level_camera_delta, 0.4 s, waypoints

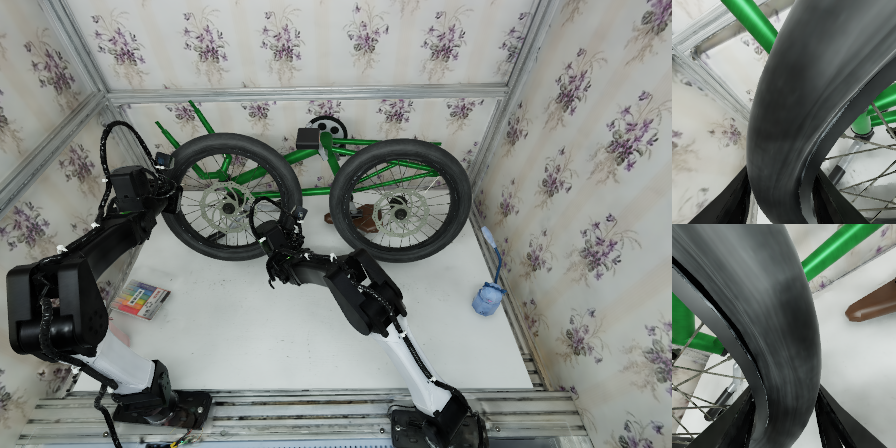R -156 737 645, -10 38 92, 85 51 -11, 57. L -452 589 668, -11 38 92, 94 34 -3, 56. Camera 840, 0 74 67, 100 0 0

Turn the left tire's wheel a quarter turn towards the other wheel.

R495494511508506514459 L508463510509506512459
